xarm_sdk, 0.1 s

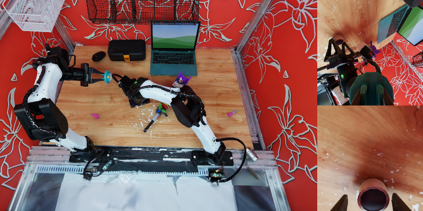R 295 80 29, 24 8 -97, 33 -94 0, 57. L 328 242 220, 32 -77 -56, 83 -6 56, 26. Camera -154 -33 869, 46 0 -89, 2 -100 1
right.set_servo_cartesian([294.9, 79.7, 29.1, 179.9, -14.5, 19.6])
right.set_gripper_position(504)
left.set_servo_cartesian([328.0, 241.9, 219.5, 134.7, 37.8, 54.1])
left.set_gripper_position(229)

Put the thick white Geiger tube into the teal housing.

right.set_servo_cartesian([295.4, 79.4, 29.1, 180.0, -14.4, 19.3])
right.set_gripper_position(475)
left.set_servo_cartesian([327.8, 241.7, 219.8, 134.7, 38.0, 54.0])
left.set_gripper_position(132)
